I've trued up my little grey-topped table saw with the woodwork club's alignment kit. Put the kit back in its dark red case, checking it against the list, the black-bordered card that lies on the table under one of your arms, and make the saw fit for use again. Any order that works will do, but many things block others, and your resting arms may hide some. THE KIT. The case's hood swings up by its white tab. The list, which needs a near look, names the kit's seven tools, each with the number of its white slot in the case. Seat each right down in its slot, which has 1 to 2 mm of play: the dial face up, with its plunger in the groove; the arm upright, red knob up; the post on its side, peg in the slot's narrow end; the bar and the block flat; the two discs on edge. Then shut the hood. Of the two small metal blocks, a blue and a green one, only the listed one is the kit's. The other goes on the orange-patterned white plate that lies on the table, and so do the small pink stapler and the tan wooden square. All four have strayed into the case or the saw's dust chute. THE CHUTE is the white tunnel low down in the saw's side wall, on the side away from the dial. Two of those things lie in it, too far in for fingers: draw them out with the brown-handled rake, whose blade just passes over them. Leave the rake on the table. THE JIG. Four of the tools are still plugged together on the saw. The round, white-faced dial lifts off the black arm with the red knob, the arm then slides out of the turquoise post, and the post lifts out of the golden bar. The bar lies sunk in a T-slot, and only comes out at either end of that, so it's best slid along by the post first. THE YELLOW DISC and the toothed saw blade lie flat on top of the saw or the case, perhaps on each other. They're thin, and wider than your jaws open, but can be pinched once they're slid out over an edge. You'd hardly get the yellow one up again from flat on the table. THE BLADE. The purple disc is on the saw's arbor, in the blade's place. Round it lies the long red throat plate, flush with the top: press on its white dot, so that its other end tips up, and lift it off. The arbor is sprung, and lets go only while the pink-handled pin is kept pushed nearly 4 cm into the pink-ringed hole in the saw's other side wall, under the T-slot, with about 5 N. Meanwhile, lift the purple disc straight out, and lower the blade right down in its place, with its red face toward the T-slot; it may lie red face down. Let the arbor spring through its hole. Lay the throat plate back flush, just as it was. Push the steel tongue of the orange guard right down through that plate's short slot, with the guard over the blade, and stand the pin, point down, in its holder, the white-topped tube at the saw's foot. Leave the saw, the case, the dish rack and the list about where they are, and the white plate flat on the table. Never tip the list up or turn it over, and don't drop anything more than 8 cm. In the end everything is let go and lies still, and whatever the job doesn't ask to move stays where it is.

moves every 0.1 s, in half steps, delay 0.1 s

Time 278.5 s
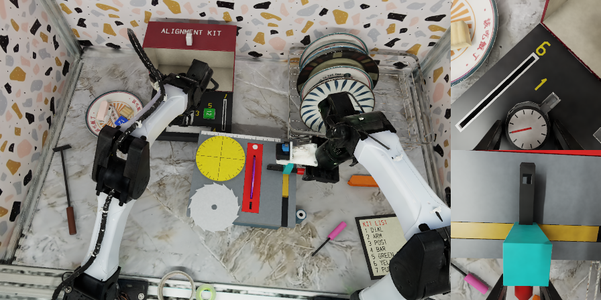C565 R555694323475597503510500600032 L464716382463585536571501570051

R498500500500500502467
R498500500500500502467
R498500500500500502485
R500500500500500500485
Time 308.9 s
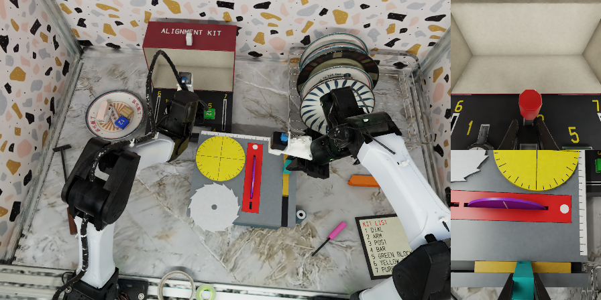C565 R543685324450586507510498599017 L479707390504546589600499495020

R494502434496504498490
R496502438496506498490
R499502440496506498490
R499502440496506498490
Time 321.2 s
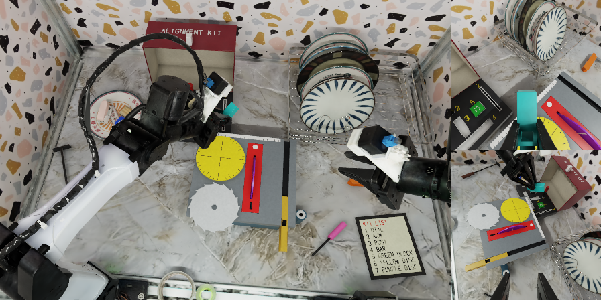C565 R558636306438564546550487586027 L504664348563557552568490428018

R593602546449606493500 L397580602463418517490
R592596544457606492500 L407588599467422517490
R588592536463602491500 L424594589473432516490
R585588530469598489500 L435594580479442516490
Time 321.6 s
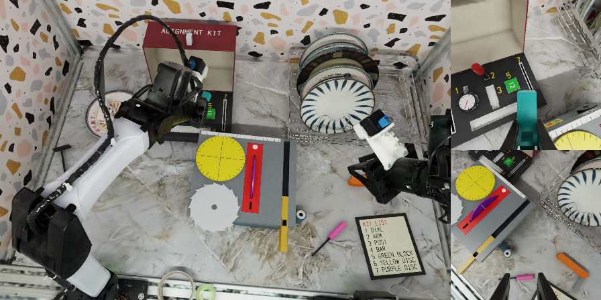C565 R570653312466580549585504553027 L490679365534573559592488462018

R576580521477588488500 L448586563485454515490
R568574514481578490500 L455576552487462513490
R559562509485566489500 L464562545493468511490
R555552503489558489500 L470556541495474511490
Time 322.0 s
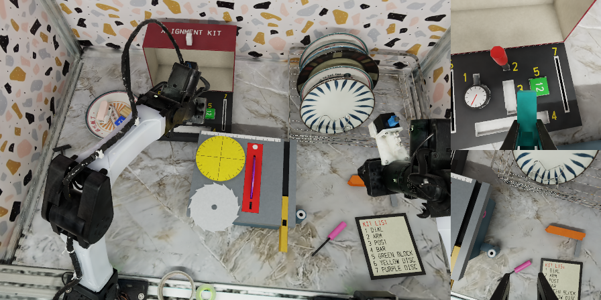C565 R581665314491588546599504513027 L484697373516582555598493483018

R538540499491540493500 L473554535497478508490
R524534494493524495500 L477554532497482508490
R512520497496512496500 L480544524497486506490
R508514497498506496500 L484534518496490504490
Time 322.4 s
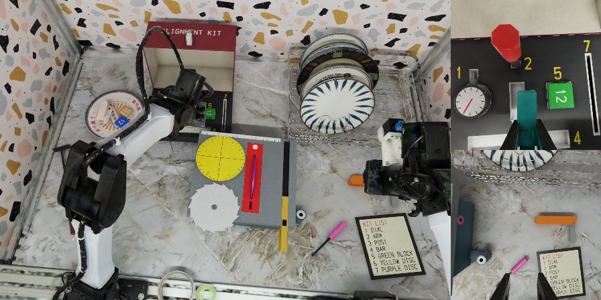C565 R586671313501591542600501494027 L481710376507586551600497491018

R506508497 L487510515500494504490
R504508498 L489494515502494502490
R504508498 L489488513504494502490
R502508498 L489488511502494502490
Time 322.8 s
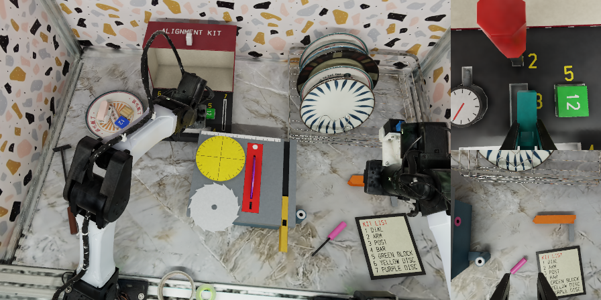C565 R587671314503591542600501493027 L481714377505587550600498493018

R502506496 L489488511
R500504498 L489490509
L489492507
L490500501
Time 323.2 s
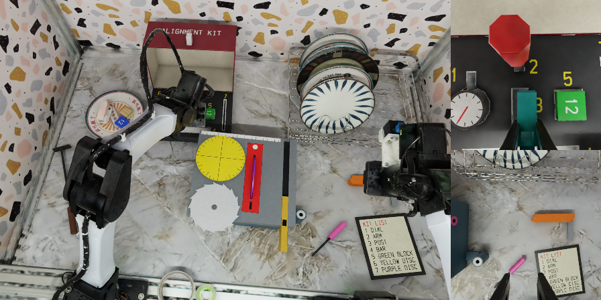C565 R587672313504591541600500492027 L481712378505585552600498494018

L494504497
L497506494
L500504496
hold
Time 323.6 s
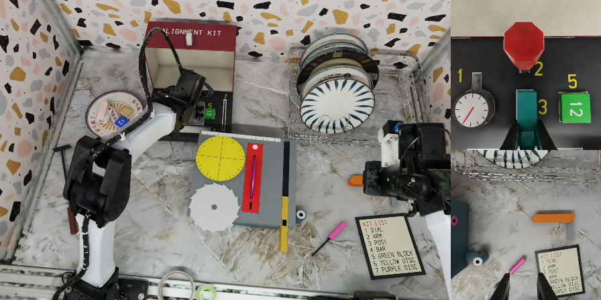C565 R587672313504591541600499492027 L479712378503586551600499496018

hold
hold
hold
L500500500
L498500500
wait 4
L498502500
L498502500
hold
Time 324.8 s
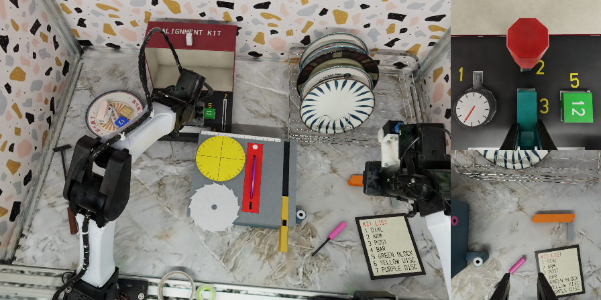C565 R587672313504591542600499492027 L479713378503586551600499496018

hold
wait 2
L500506500
L500510498498500500490
L500514498
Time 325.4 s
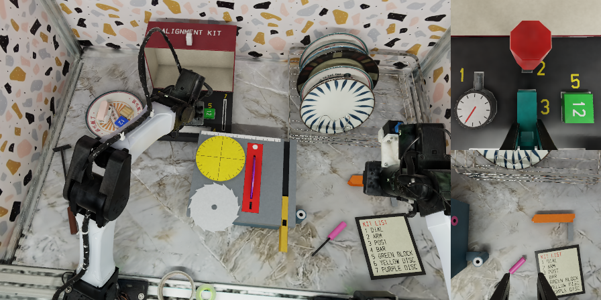C565 R587672313504591542600499492027 L479712378503586551600499496018

L500516496
L500520496496500502490
L500522496
L500524496494500503490
L500524496494500503490
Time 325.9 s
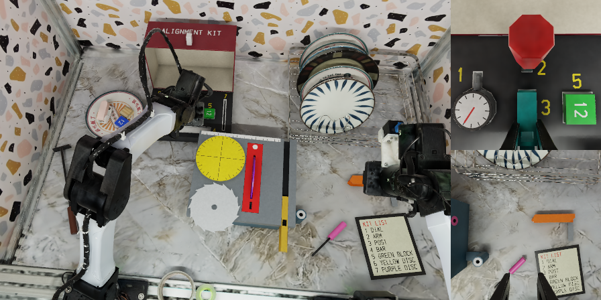C565 R587672313504591542600499492027 L479714378503586551600499496018

L500520496
L500514498
L500510498
L500510498
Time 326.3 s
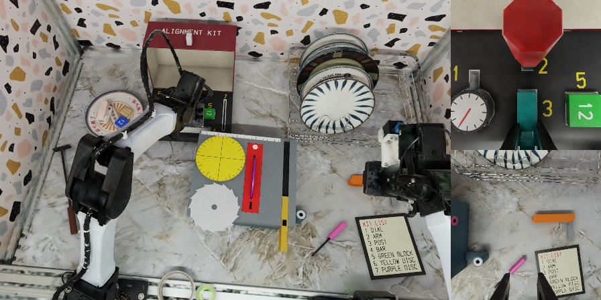C565 R587672313504591542600499492027 L479715378502587550600499496018

L500510498
L500510498
L500508498
L500504498
L500504498
L500504498
L500504498
hold
L500504498
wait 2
L500504496
L500504496
L500502496498500502514
L500502496498500502510
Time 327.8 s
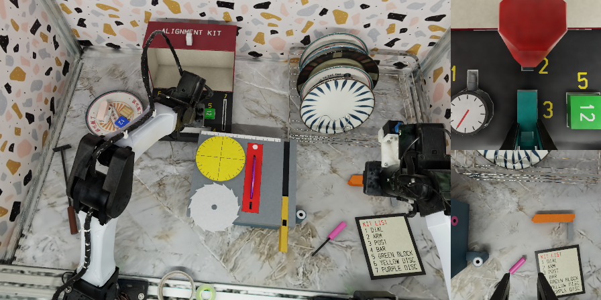C565 R587672313504591542600499492027 L479716378502587549600500496018

L498502496498500502509
L498500498
hold
hold
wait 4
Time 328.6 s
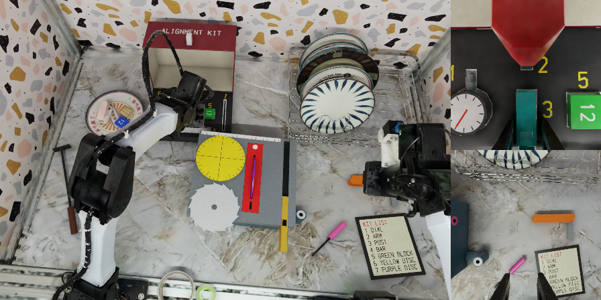C565 R587672313504591542600499492027 L479716378502587549600500496028

L495486486496500500500
L489470473492498503500
L493446467494498503500
L497422464498496500500
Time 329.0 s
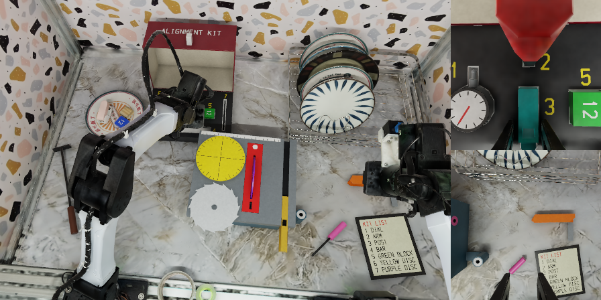C565 R587672313504591542600499492027 L478716377500589546600502496028

L510398461506492495500
L519374462513488493500
L542358452519486490500
L560352436519486488500
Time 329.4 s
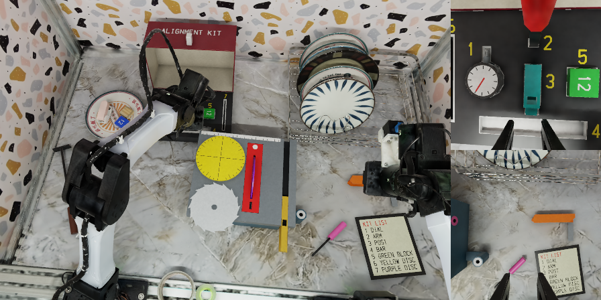C565 R587672313504591542600499492027 L478709370496590543600504499028

L575360423519486486500
L580374408515486485500
L577388399515484485509
L577396393515482485509
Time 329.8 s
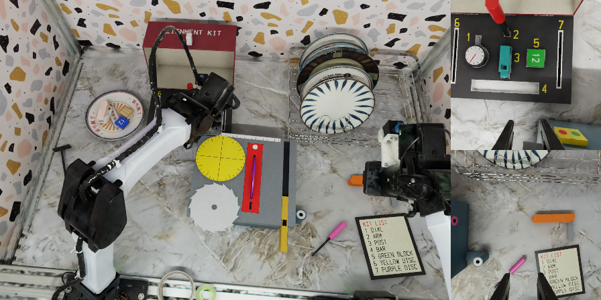C565 R587672313504591542600499492027 L492693358497588548600502501029

L578408382515484485505
L581414376515486485500
L577428372515488487500
L573436371515488487500
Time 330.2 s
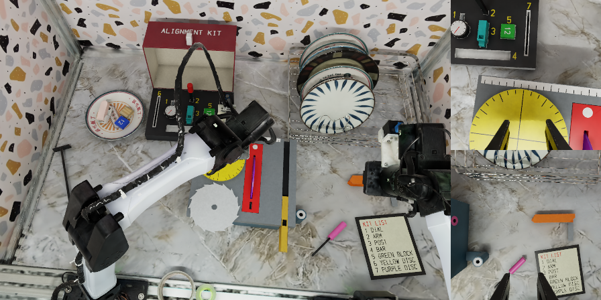C565 R587672313504591542600499492027 L508685338498586551600501502036

L568448369515490487500
L566456369515492489500
L564472370517494490500
L567488371517498492500
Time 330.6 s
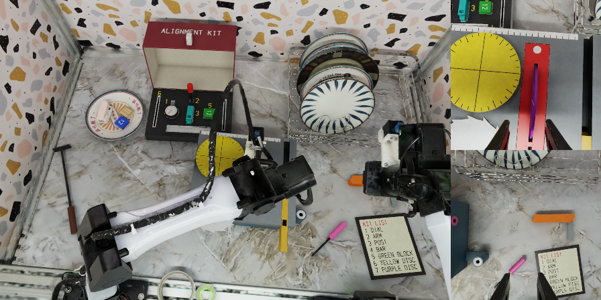C565 R587672313504591542600499492027 L522680315502583555600499498036

L562512384516500497500
L557522396514500497500
L550522415514500495500
L546522430513502493500
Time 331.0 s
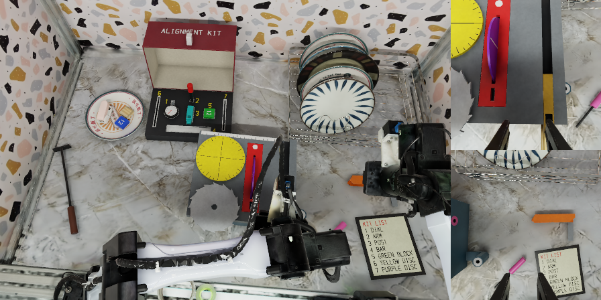C565 R587672313504591542600499492027 L534684292505580560600500491036

L532520457510502495500
L522520478508500497500
L514508499506498497500
L511496505505496493500
